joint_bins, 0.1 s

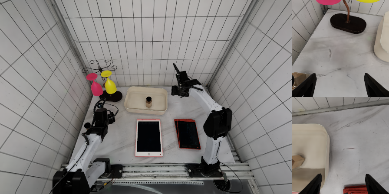R joints 16 113 108 -55 9 21, 482 -189 201, 51 -1 -86, -10 -99 -5, 71. L joints -2 58 34 -15 -16 -11, 315 337 159, 76 24 -61, 28 -96 -2, 78. Camera -119 51 892, 63 0 -77, -1 -100 -1

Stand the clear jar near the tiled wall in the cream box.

128 128 128 128 128 128 195 139 121 123 127 131 130 214
